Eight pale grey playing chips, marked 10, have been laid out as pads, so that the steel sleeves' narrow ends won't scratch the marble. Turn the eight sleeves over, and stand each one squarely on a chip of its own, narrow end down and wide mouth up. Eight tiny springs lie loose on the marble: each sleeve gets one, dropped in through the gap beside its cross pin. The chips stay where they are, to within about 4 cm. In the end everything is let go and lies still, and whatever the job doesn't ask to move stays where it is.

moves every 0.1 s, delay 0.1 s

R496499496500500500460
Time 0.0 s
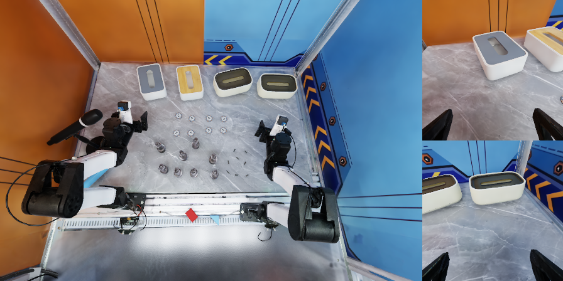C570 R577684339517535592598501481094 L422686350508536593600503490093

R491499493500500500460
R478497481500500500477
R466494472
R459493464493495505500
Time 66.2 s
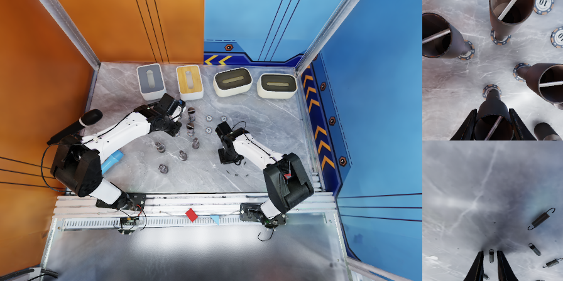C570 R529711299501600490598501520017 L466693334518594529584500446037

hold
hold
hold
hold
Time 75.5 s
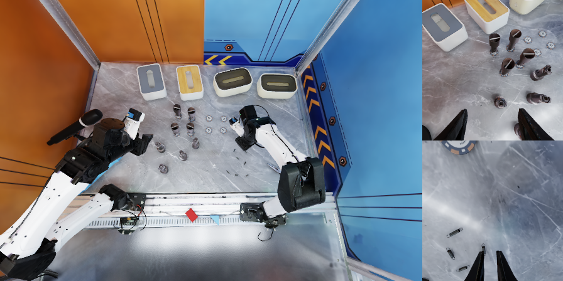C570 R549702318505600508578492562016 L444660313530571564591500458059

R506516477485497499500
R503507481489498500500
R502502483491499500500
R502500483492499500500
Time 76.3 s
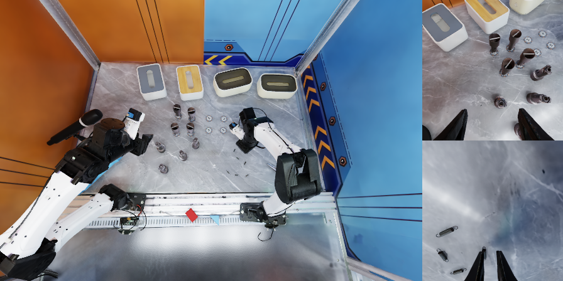C570 R550707315507600498575496566016 L444660313530571564591500458059

R502499488495500500500
R501499492496500500500
R501499496
hold
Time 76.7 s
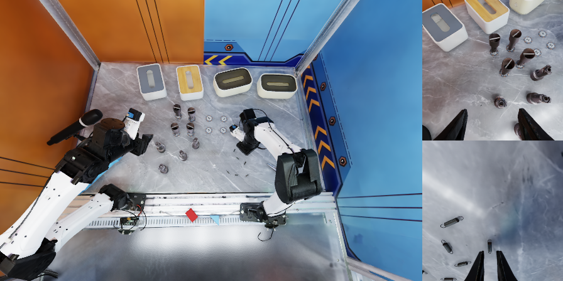C570 R551707312507600493575500566016 L444660313530571564591500458059

hold
R499500502
R499500503
R499500503
R499500503
R499499503
R499499503
R499499503
R500499503
R500502503
R500506502
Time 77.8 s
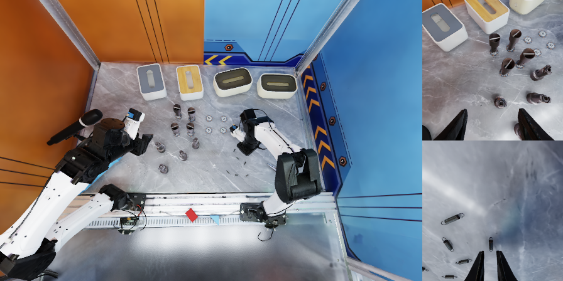C570 R551707311507599492575501566016 L444660313530571564591500458059

R500509501
R500511500
R500512499
R501511497
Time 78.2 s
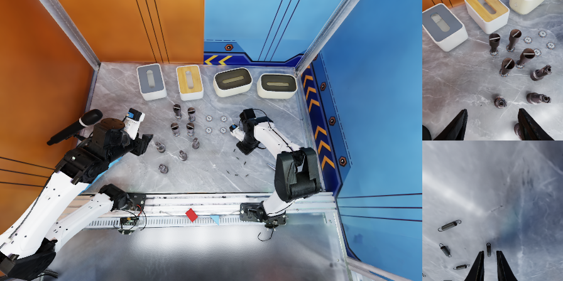C570 R551709313506600493575500566016 L444660313530571564591500458059

R501509495
R501507494
R501506494
R502506493
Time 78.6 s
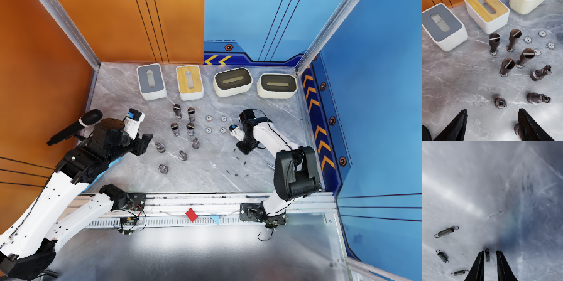C570 R551710314506600494575499566016 L444660313530571564591500458059

R502506493
R501504494
R500502498
hold
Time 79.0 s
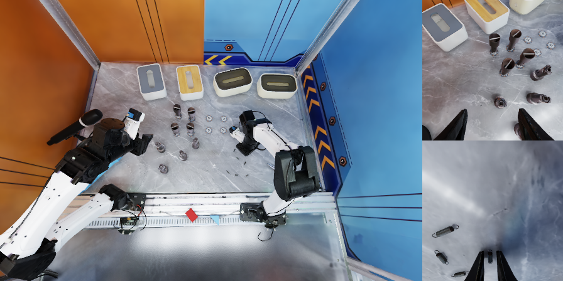C570 R551711312506599492575500566016 L444660313530571564591500458059

hold
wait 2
R501500499500500500484
R501500499500500500484
hold
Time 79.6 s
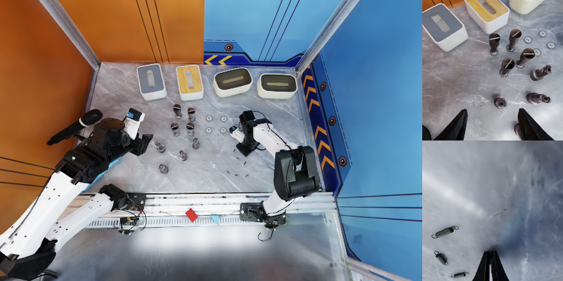C570 R551711312506599492575500566004 L444660313530571564591500458059

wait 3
R499494500503500501497
R499488500505500501497
R490474506512501503497
R480460514519501505497
R464450527527502509497
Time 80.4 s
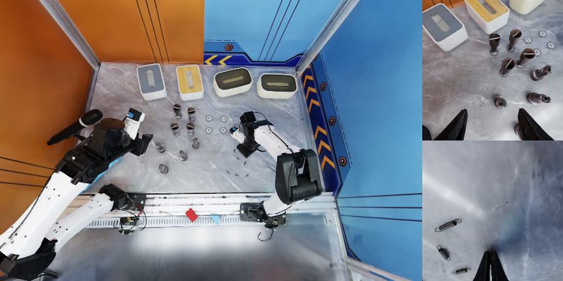C570 R551709311506600496576498565004 L444660313530571564591500458059

R451448535532503512497
R443452540533504516497
R440454544533504518497
R438453549533505522497
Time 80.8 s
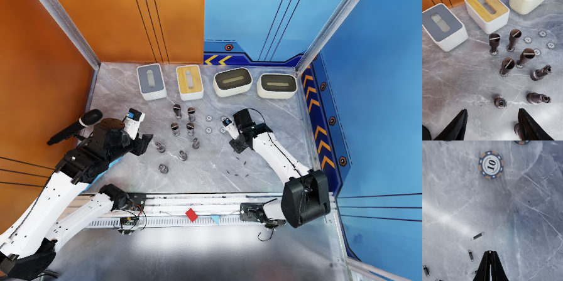C570 R537695319495597524576488564004 L444660313530571564591500458059

R436451552534504524497
R434447554534503528497
R432444555535502530497
R429447556534501533497
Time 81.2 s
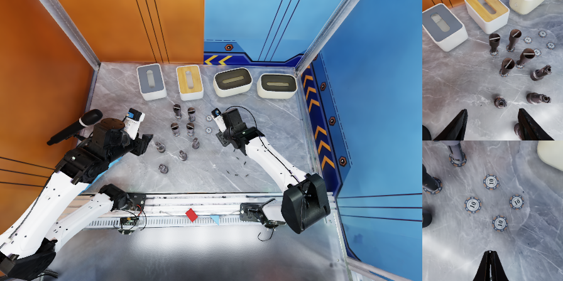C570 R518686330478584549579486560004 L444660313530571564591500458059

R427452556532500534497
R429469554528498532497
R432478550525498530497
R445483542520499523497
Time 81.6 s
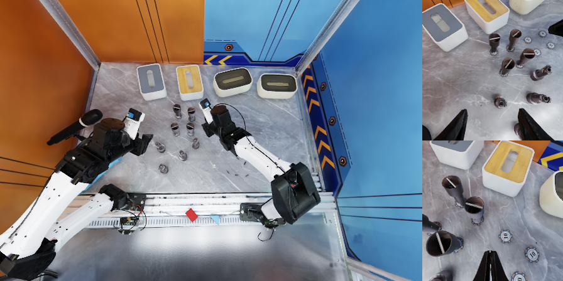C570 R499682343458563565581494558004 L444660313530571564591500458059

R456482534516499517497
R468472528514500513497
R475467524513500512497
R482467518512501510497
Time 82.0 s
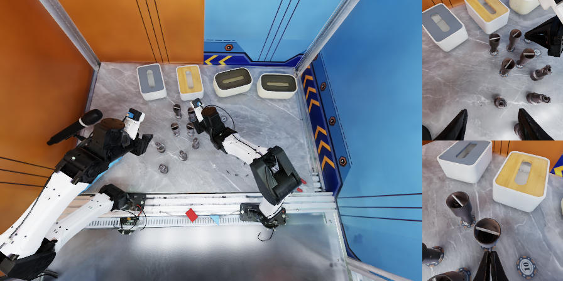C570 R489688349452555568581498559004 L444660313530571564591500458059

R486472514509501508497
R488475511508500507497
R489475511508500506497
R489476511508500506497
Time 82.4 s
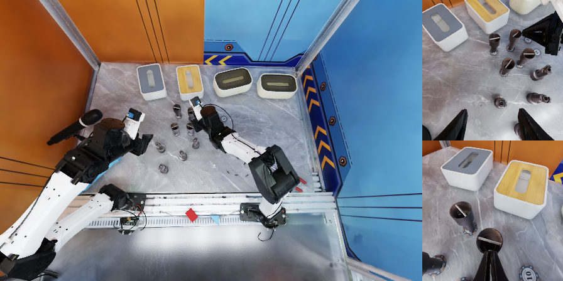C570 R487686351450552570581499559004 L444660313530571564591500458059

R490477510507500506497
R491479509506500505497
R494485506504500504497
R497493503502500502497
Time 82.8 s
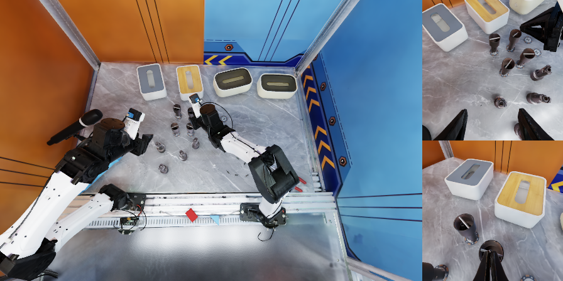C570 R485682353448546572581500559004 L444660313530571564591500458059

hold
R500502499
R501503499
R501502499
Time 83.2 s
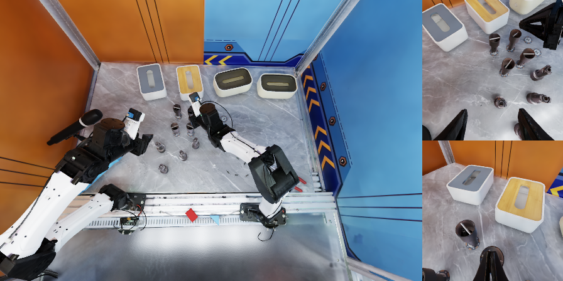C570 R484680354447544573581500559004 L444660313530571564591500458059

R501502499
R501502499
R501502499
R501502499
R501502499
R501502499
R501507499
R501510499
R501513499
R501514498
R501514498
R501513498
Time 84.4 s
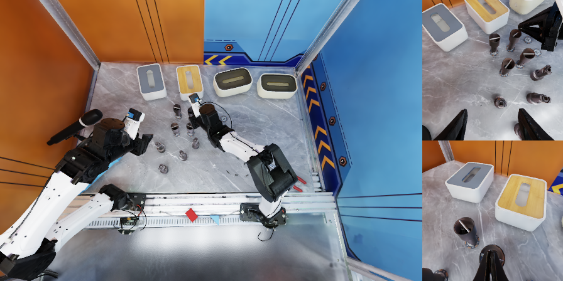C570 R484683354448545572581500559004 L444660313530571564591500458059

R500512498
R500508498
R500505498
R501503498
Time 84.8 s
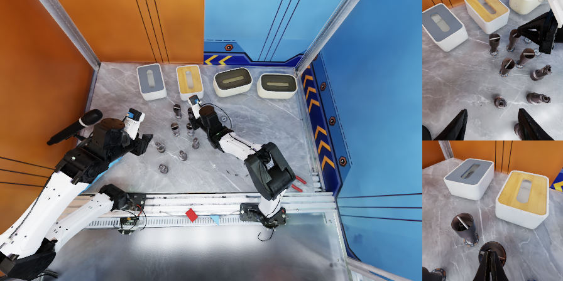C570 R484685353448545572581500559004 L444660313530571564591500458059

R501504498
R501504498
R501504498
R500502499
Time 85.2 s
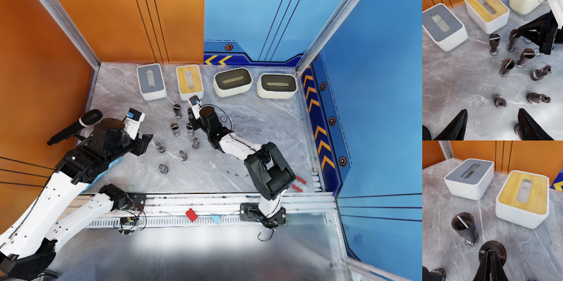C570 R484686353447545572581500559004 L444660313530571564591500458059

hold
hold
hold
hold
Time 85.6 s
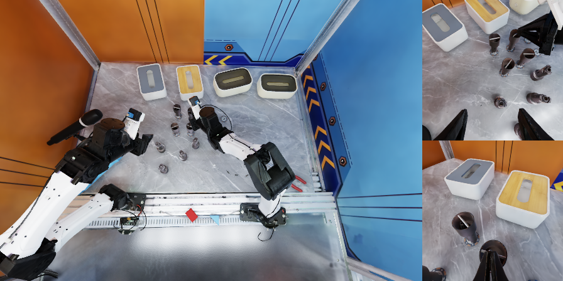C570 R484686353447544572581500559004 L444660313530571564591500458059

hold
R501500500500501500514
R501500500500501500513
R501499500500501500510
R501498501
R502494501499501497500
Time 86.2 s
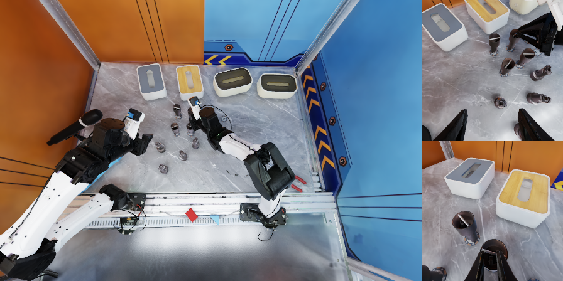C570 R484686353447545572581500559016 L444660313530571564591500458059

R504489500497501495500
R518489487491500488500
R531485476487500482500
R548489461482499476500
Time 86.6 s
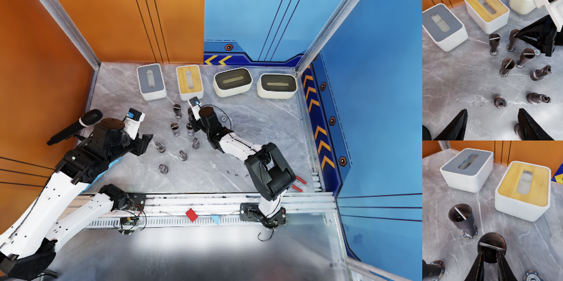C570 R486688351451552569581499558016 L444660313530571564591500458059

R557497451478498471500
R565511445473497468500
R570521440469496467500
R571524437467494468500
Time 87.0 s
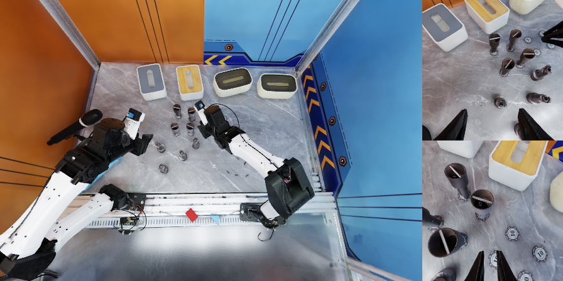C570 R500687338465575557579490561016 L444660313530571564591500458059

R572520434465493469500
R570517432464491472500
R569514431463490475500
R565517433463490478500
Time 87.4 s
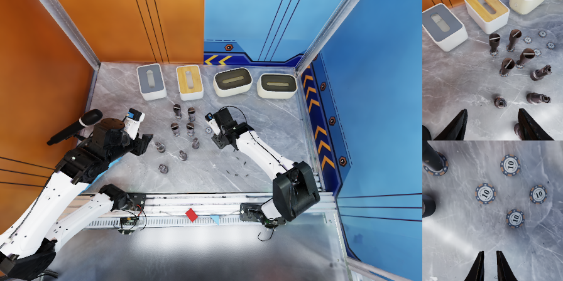C570 R520696323489595528573489568016 L444660313530571564591500458059

R561519435463490481500
R546523447472491487500
R534527456480493491500
R521521467487495495500
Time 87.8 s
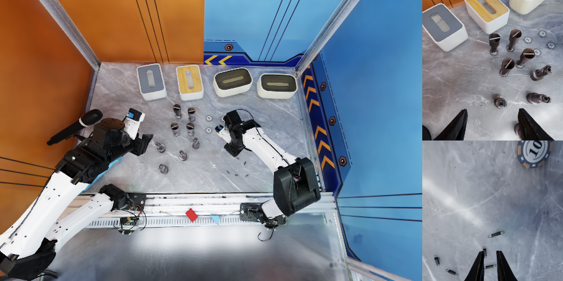C570 R536703310504600502567496574016 L444660313530571564591500458059

R512513480492496497500
R506505491496498499500
R505501493496499499500
R506500491495499499500
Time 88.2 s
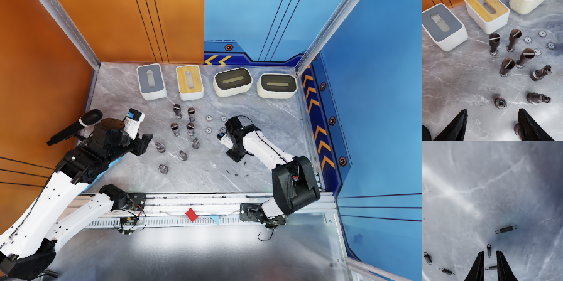C570 R539707306506600497565498576016 L444660313530571564591500458059

R507499490495499499500
R507499490495499499500
R507499490495499499500
R506499489495499499500
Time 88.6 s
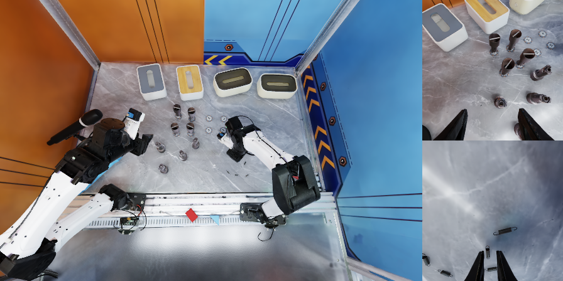C570 R539708306506600498565498576016 L444660313530571564591500458059

R504499490495499499500
R503499492496499499500
R501499495
R500499498
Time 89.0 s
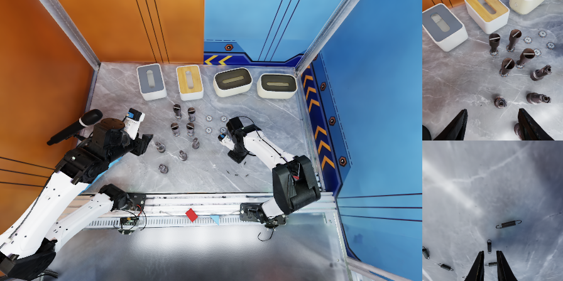C570 R541707304507600494564500577016 L444660313530571564591500458059

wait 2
R499499502
R499499502
R499499502
R499499502
R499499502
R499499502
R499499502
R499502502
R499505502
R499508502
R499511502
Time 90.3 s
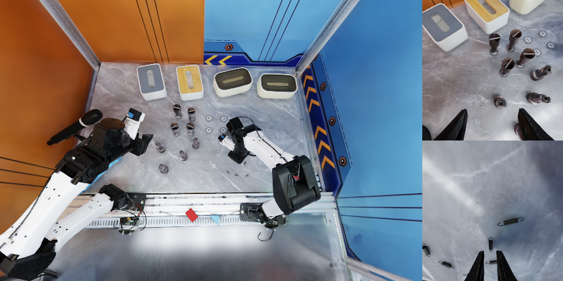C570 R541707303508599493564500577016 L444660313530571564591500458059

R499514501
R500512500
R500510499
R500507499
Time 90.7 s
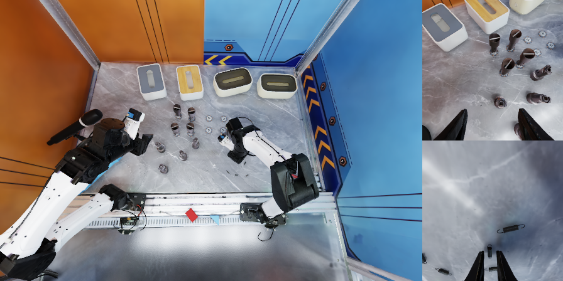C570 R541709304508599493564500577016 L444660313530571564591500458059

R500506499
R501506498
R501506497
R501505498
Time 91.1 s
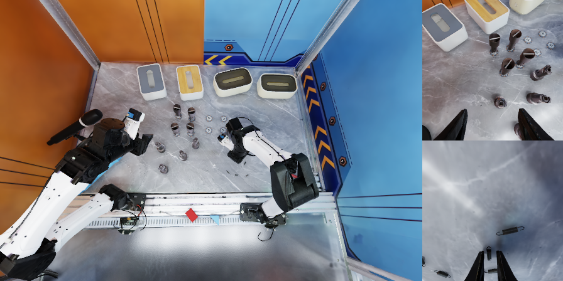C570 R540710304508600494564500577016 L444660313530571564591500458059

R500503499
hold
hold
hold
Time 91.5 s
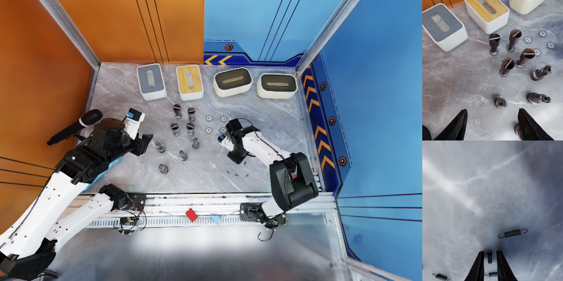C570 R541711304508599493564500577016 L444660313530571564591500458059

hold
hold
R500500499500500500484
R500500499500501500484
hold
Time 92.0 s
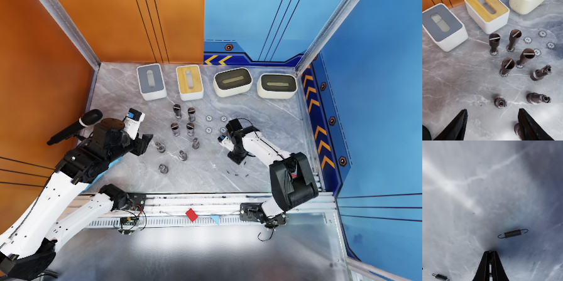C570 R541711303508599493564500577004 L444660313530571564591500458059

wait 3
R500494500503500501497
R499489500505501502497
R490476505512501505497
R480463512519502508497
R465454522527503513497
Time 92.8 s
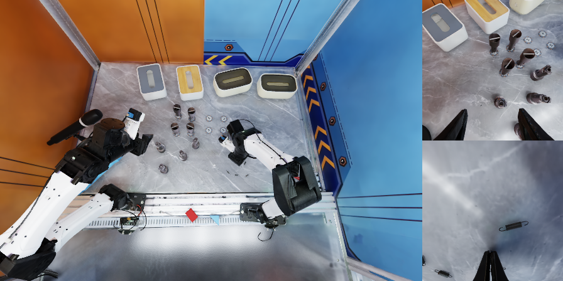C570 R540709303506600498565498576004 L444660313530571564591500458059

R453453528530504517497
R447457532530505520497
R444460536530505522497
R441459539530505525497
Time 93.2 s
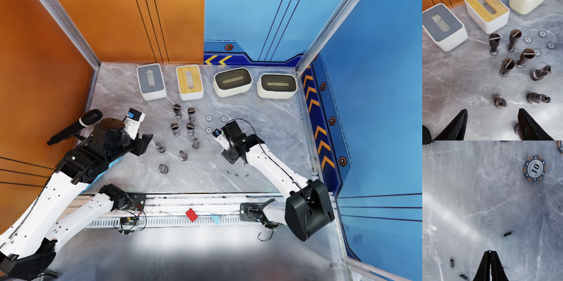C570 R528696308491597524567488573004 L444660313530571564591500458059

R439456542531505528497
R437452544531504531497
R436448545531503533497
R434446546530502535497
